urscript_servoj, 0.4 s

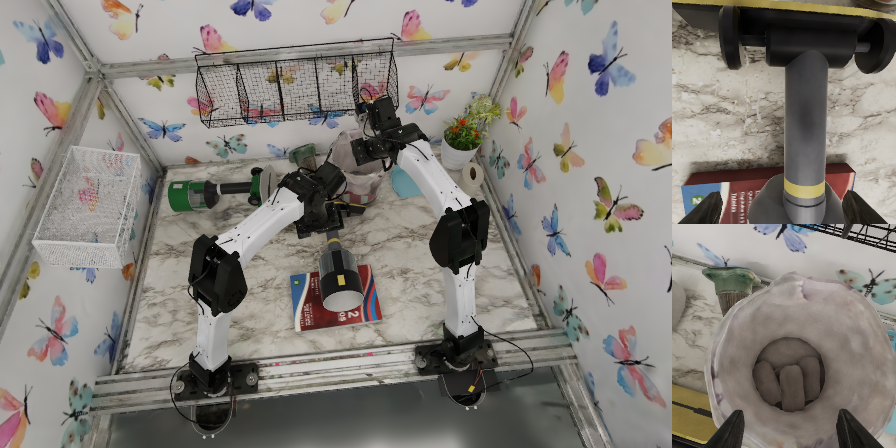R joints 19 120 123 -51 1 0, 524 -131 244, 64 21 -74, 31 -95 0, 59. L joints -43 117 111 -70 -3 -49, 331 7 155, 21 -12 -97, 8 -99 14, 71. Camera -187 3 970, 54 -4 -84, -10 -100 -2
servoj([0.3351, 2.0860, 2.1405, -0.8836, 0.0155, -0.0063]) # right
rq_move(90) # right
servoj([-0.7528, 2.0479, 1.9376, -1.2184, -0.0510, -0.8561]) # left
rq_move(56) # left

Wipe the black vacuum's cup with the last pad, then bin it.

servoj([0.3345, 2.0913, 2.1408, -0.8839, 0.0150, -0.0036]) # right
rq_move(88) # right
servoj([-0.7546, 2.0197, 1.9492, -1.2364, -0.0521, -0.8568]) # left
rq_move(55) # left
